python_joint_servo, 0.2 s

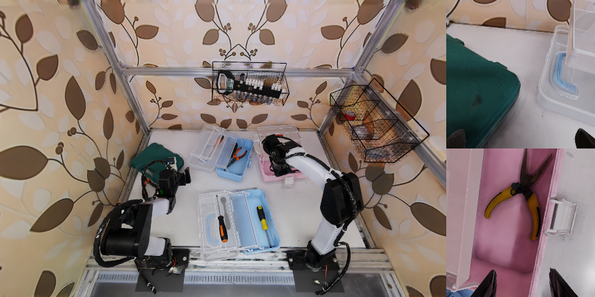R joints 24 104 84 -60 23 99, 370 -211 121, 31 -28 -91, -93 -26 -24, 44. L joints -3 81 21 36 -2 -7, 374 292 96, 91 -1 -41, 3 -100 9, 93. Camera -130 60 882, 64 1 -77, 1 -100 0
right.servo_j([0.422, 1.817, 1.473, -1.043, 0.397, 1.721])
right.gripper.move(0.044)
left.servo_j([-0.053, 1.419, 0.364, 0.629, -0.039, -0.120])
left.gripper.move(0.093)

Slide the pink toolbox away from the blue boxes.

right.servo_j([0.412, 1.890, 1.596, -1.223, 0.311, 1.841])
